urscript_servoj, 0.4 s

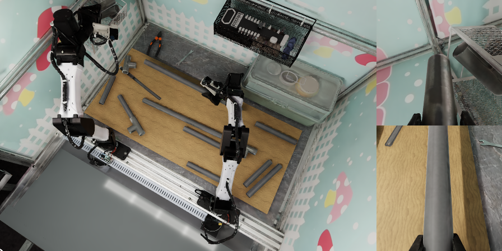R joints 21 136 112 -36 -48 -57, 462 13 78, 1 81 -59, 100 2 4, 27. L joints 29 80 98 -30 19 110, 388 473 455, 96 21 -21, -25 22 -94, 32. Camera -76 -184 1206, 28 16 -95, 49 -87 0
servoj([0.3716, 2.3811, 1.9518, -0.6369, -0.8409, -0.9878]) # right
rq_move(182) # right
servoj([0.5017, 1.3957, 1.7134, -0.5282, 0.3284, 1.9275]) # left
rq_move(168) # left

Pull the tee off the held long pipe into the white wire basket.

servoj([0.3791, 2.3915, 1.9527, -0.5532, -0.7359, -1.0180]) # right
rq_move(255) # right
servoj([0.5223, 1.4109, 1.7110, -0.4264, 0.3034, 1.9639]) # left
rq_move(255) # left
